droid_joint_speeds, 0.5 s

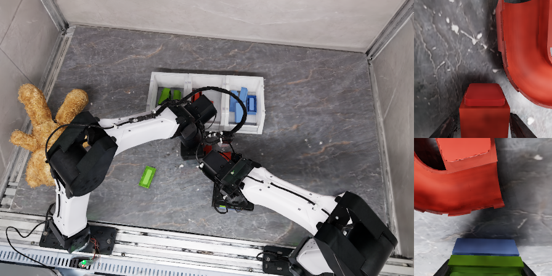R joints 55 90 49 -49 0 54, 145 -105 36, 0 0 -100, -1 -100 0, 62. L joints -41 118 80 -42 8 40, 297 7 18, 3 -20 -98, -99 -13 0, 55. Camera -28 -41 878, 39 3 -92, 11 -99 2

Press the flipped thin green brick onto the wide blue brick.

[0.00, -0.04, 0.04, -0.01, 0.00, 0.00, 0.34, 0.00, 0.00, 0.00, 0.00, 0.00, 0.00, 0.41]
